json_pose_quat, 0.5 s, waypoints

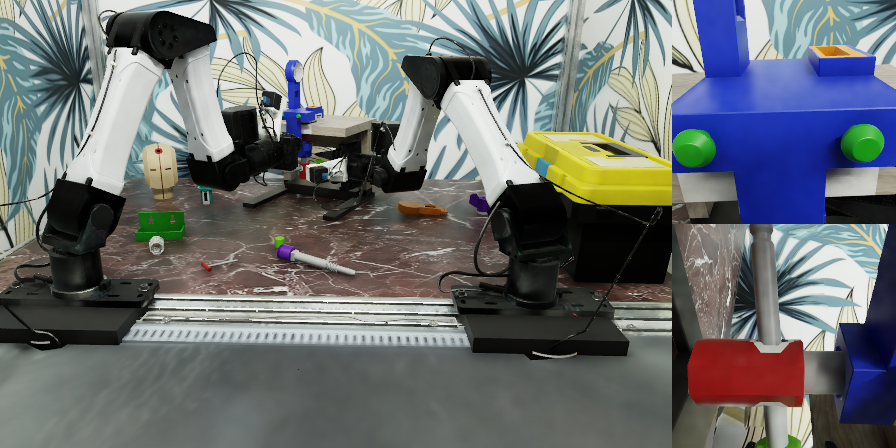R 524 7 96, 59 81 -2, 0 3 100, 28. L 457 61 149, 91 -41 5, -41 -91 -1, 26. Camera -658 -73 354, 95 4 -32, 4 -100 0
{"right": {"position": [0.524, 0.007, 0.096], "rotation": [0.222, 0.213, 0.683, 0.663], "gripper": 0.028}, "left": {"position": [0.457, 0.061, 0.149], "rotation": [0.148, 0.674, -0.150, 0.708], "gripper": 0.026}}

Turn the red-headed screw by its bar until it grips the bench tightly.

{"right": {"position": [0.520, 0.009, 0.088], "rotation": [0.216, 0.223, 0.685, 0.660]}, "left": {"gripper": 0.000}}
